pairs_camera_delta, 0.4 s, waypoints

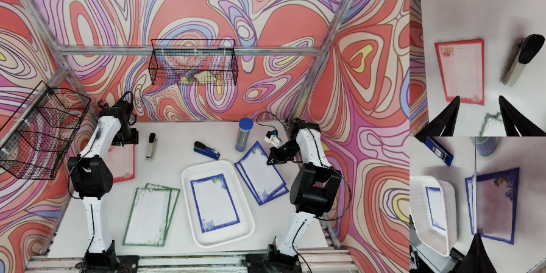R 285 117 875, -41 54 74, 88 1 48, 1. L -369 33 945, -19 46 87, 97 -6 24, 66. Camera 883, 0 -64 -77

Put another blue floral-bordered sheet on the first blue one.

R: position x=+54 y=+41 z=+80 rotation rx=+2.5 ry=+7.2 rz=-7.8 grip=-1 | L: position x=+0 y=+0 z=+0 grip=+1
